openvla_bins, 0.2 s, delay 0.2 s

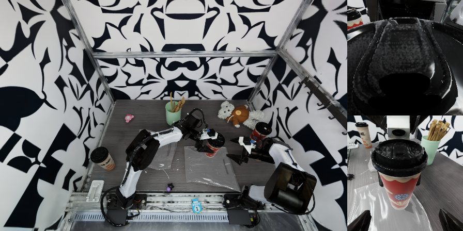R 303 171 780, -87 -13 48, 41 -75 53, 87. L 219 167 820, 87 49 9, -35 74 -58, 75. Camera 895, 0 -62 -78

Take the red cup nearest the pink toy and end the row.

127 127 129 128 125 126 255 128 128 128 128 128 128 211
